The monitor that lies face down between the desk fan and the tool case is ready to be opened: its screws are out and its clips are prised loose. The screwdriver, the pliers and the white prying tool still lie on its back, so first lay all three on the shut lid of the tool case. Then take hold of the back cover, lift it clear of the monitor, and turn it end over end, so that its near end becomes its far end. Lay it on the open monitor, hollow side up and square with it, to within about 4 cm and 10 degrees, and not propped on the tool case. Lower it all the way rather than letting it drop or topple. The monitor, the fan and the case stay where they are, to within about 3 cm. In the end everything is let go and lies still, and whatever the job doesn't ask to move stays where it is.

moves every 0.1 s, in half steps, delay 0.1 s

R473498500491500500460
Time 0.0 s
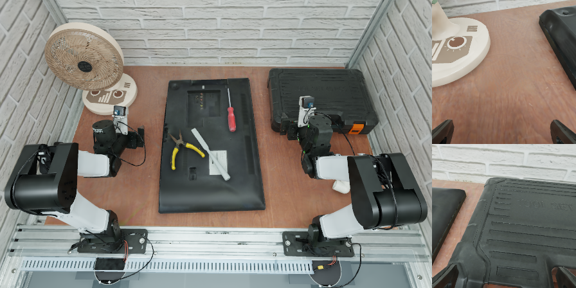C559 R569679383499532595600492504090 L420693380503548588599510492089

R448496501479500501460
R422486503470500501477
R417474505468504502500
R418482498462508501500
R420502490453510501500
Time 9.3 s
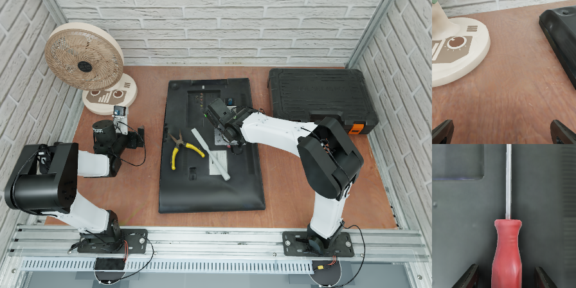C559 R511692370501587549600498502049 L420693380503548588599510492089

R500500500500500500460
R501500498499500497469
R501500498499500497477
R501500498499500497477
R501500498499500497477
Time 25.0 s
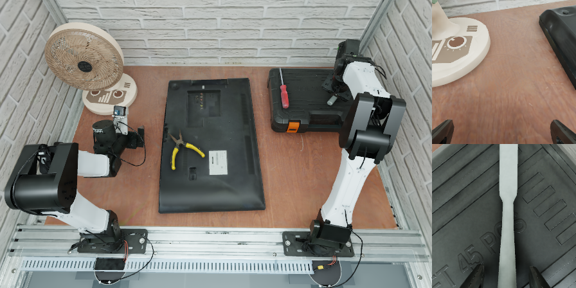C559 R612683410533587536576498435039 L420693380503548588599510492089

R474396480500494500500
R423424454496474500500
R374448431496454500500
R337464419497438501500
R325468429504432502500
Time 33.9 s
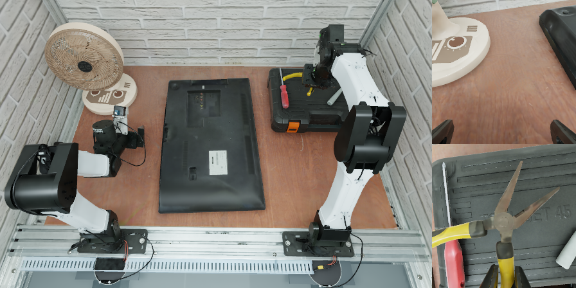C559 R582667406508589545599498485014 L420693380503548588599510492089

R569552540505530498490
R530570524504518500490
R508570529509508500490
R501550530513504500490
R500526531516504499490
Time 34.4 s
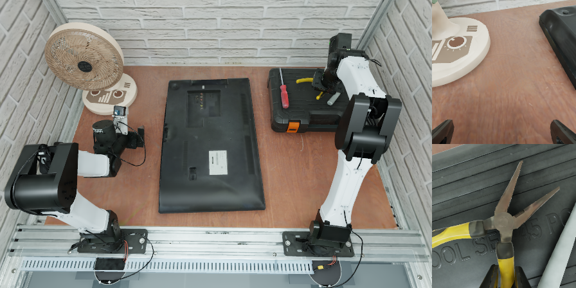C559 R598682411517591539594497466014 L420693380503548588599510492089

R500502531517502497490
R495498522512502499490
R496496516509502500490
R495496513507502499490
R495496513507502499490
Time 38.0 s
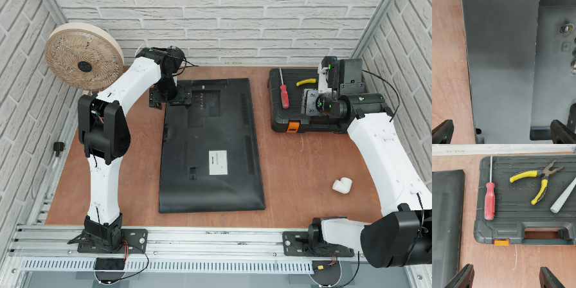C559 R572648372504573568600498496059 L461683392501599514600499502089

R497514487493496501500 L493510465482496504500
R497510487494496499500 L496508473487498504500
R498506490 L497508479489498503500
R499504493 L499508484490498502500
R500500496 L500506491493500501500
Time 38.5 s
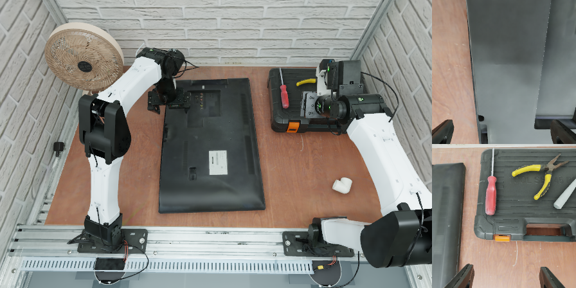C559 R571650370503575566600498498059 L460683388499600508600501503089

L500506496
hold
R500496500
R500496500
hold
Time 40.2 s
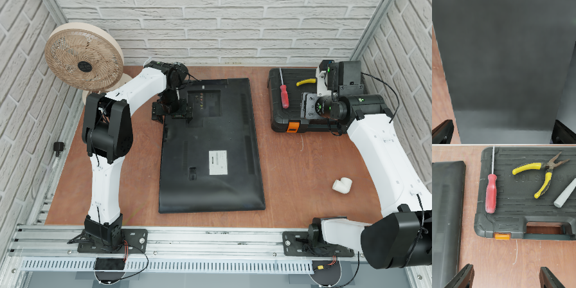C559 R571650370503575566600498498059 L461695386499600504600501503089

L501504503
hold
L499504497
L497504496
hold
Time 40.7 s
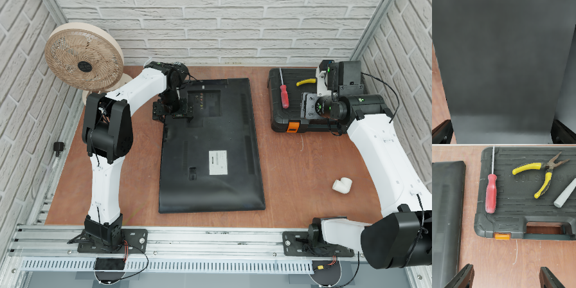C559 R571650370503575566600498498059 L461695387499600506600501503089

hold
hold
hold
hold
L499502497497500501460
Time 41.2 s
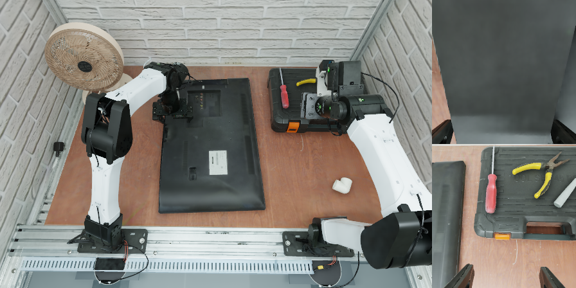C559 R571650370503575566600498498059 L461695387499600506600500504089

L499500497497500501460
L496502498498500504460
L499502497497500501460
L499502497497500501460
L497482479488500501490
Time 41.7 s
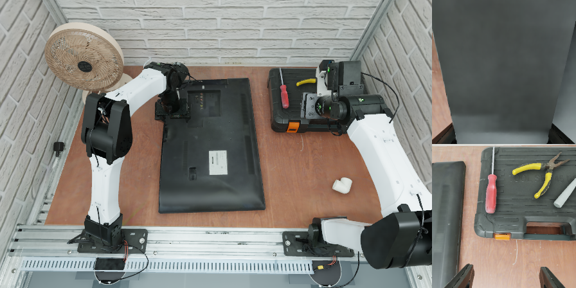C559 R571650370503575566600498498059 L461695387499600506600501504073

L499464459480500499490
L500434446476496490490
L502406434472492481490
L492370427479490476490
L487336419483490471490
L481300423496492464490
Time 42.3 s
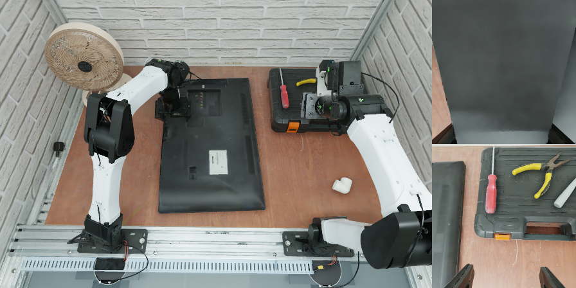C559 R571650370503575566600498498059 L461693386498600504600502504073

L474264428511494461490
L492254467539502459490
L511268505559510458490
L520284526569516461490
L521288533576518465490
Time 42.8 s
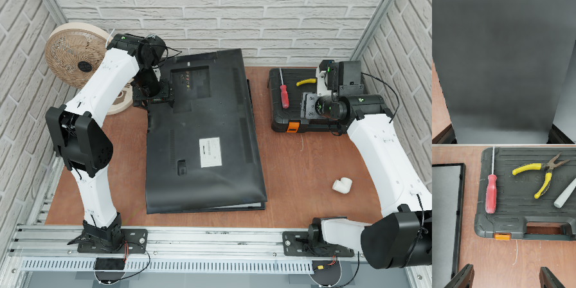C559 R571650370503575566600498498059 L454660378506599513599493507073

L521286538583520466490
L523276543591520468490
L526268545598520467490
L526262545601520469490
L525262540603520469490
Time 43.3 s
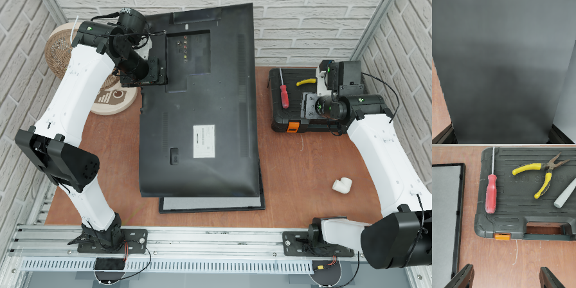C559 R571650370503575566600498498059 L454637382516589544599486493073

L524262537605520470490
R490492502500502513500 L521264529605520470490
R479482503498506526500 L520266522605518470490
R465472502496508538500 L519268512605518470490
R458460503495510549500 L519264503608518469490
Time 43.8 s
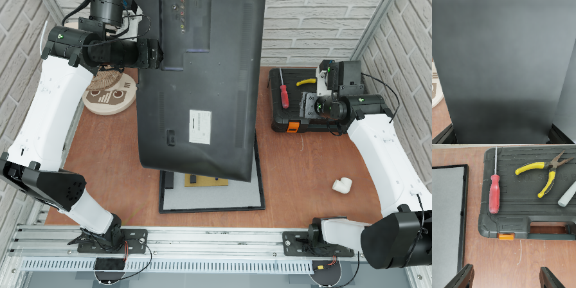C559 R570649370499575566600503497059 L455616385525566571597487478073

R453458501491512554500 L517258493610520469490
R453462496486512558500 L515250483615520469490
R450464492482512558500 L511248474617520468490
R450464488479512559500 L507246463619518469490
R449462485477510558500 L504248453619518469490
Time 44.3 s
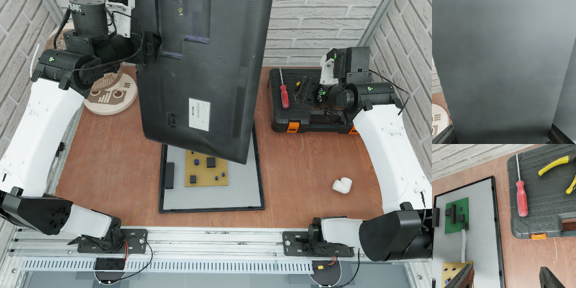C559 R562640371481573565594534490059 L456604386533538587594493467073

R450460484477510558500 L500246442621516470490
R453458483475510559500 L496250428623516471490
R452458480473510558500 L491252417624514473490
R453456478468510558500 L486260405625514474490
R454456476468508558500 L481266396627512475490
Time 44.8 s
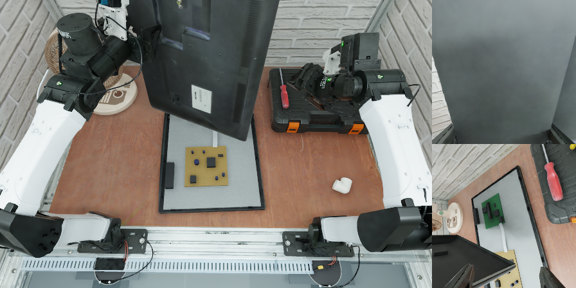C559 R554632369461569560576561479059 L458594386541505591591503459073

R455454475466508557500 L478282388625510476490
R456454471465506556500 L477294383622508477490
R456450471463506555500 L476312384616506480490
R459448470463504555500 L473326385610506482490
R460448468459504553500 L472342392603504483490
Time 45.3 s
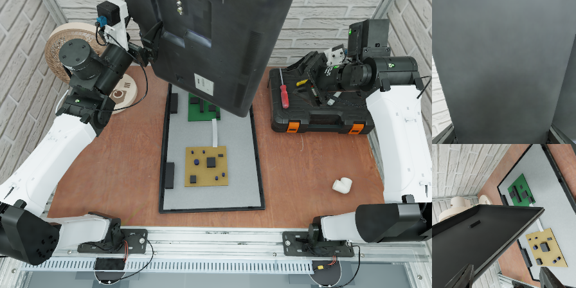C559 R546622366442562553552578465059 L460589385546473584588517457073

R461448467459502553500 L474362401596502484490
R462446465458502552500 L480382416588502486490
R464446461456500552500 L480400429581500487490
R467444463455500549500 L480408434573498488490
R470444462455498549500 L477408435572498487490
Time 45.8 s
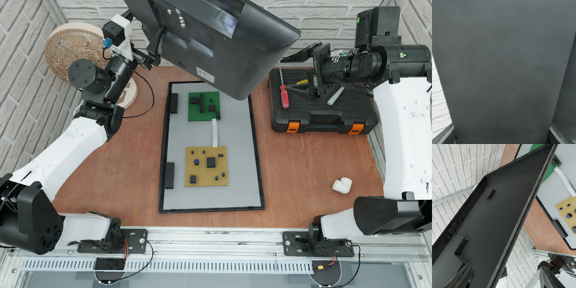C559 R540611361427552544527581448059 L462591384550456574586529459073

R472448463457498545500 L478410442563498487490
R476452463458496544500 L477416452555498485490
R479458467461496536500 L476426463545498487490
R482462473466496532500 L478438473537496485490
R488476480473496522500 L473424464537496485490
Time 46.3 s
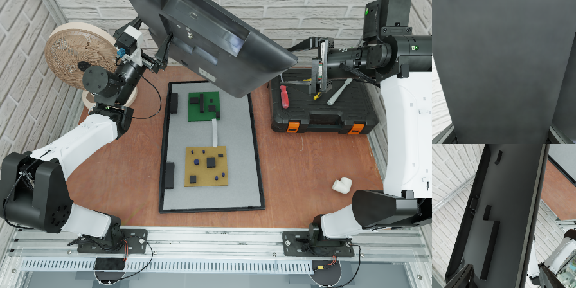C559 R536602356416541535508573433059 L464598389552453571585534460073

R491488487481496515500 L471410451539496484490
R496494491486496511500 L469390442543496482490
R498498495489496508500 L466382438546498481490
R497498496492498507500 L466382438546498481490
R497498496493498505500 L466382438546498481490
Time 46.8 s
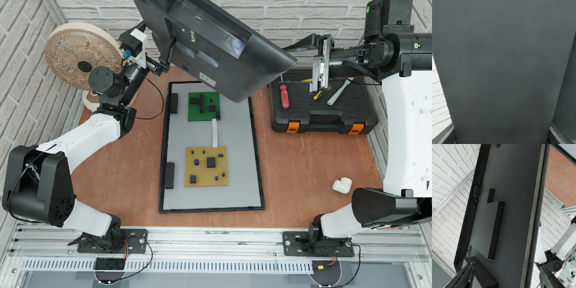C559 R535600354413538531504569427059 L465602391553456573585534459073

R497498496495498504500 L470386440543498482490
L474394442540498482490
L478402446537498485490
L482418452531498487490
L486442466525498490490
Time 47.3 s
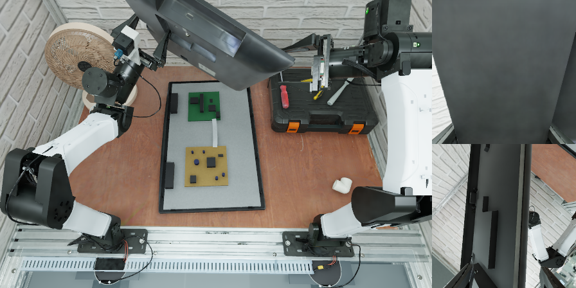C559 R534599354412537529503567425059 L463593387550446567586534463073

L489472481514498494490
L495496497505498498490
L498510508
L500516513495496502490
L502516514495498502490
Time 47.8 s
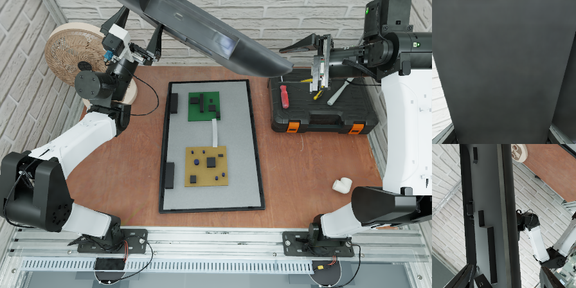C559 R534599354412536529503567425059 L461585383548437561588535467073

L503516513495498502490
L503516513495498502490
L503516511
L503516511
L504516509
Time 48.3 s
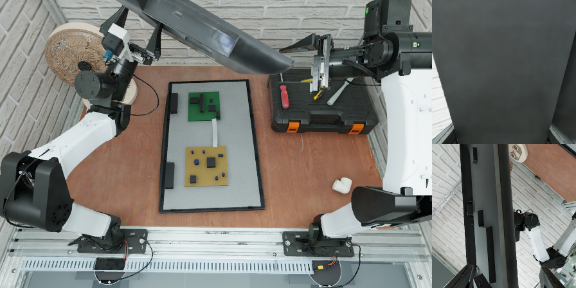C559 R534599354412536529503567425059 L461585383547437561588534468073

L504516509
L505514507
L504510505
L504508502
L500506500
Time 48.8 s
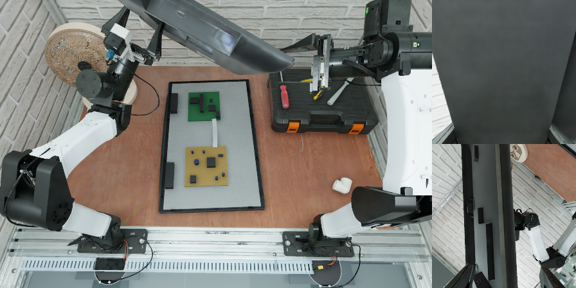C559 R534599354412536529503567425059 L461587384547438563588534468073

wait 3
L501496498
L501496498
L499496497
hold
L501496498
L502496496
R486508506504500500500 L501496498
R471518512507500499500
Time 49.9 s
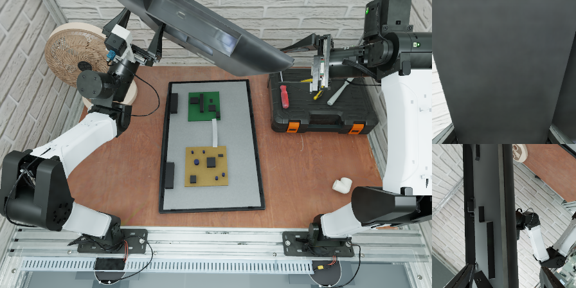C559 R534599354412536529503567426059 L461588384547439564588534467073

R455528518509500500500
R445526519512500499500
R446516522513502500500
R451510526513504500500
R457506527511506501500
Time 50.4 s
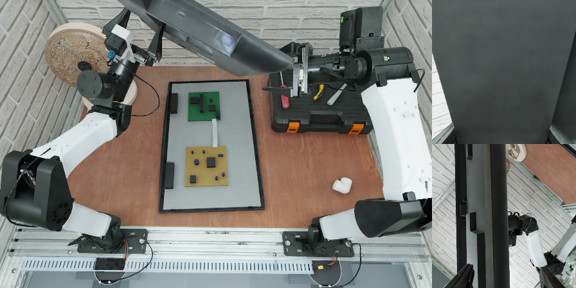C559 R525606356411536527505568427059 L461588384547439564588534467073

R460506525509506500500
R473502518507506499500
R486500511505506498500
R495500509503506499500
R497502505
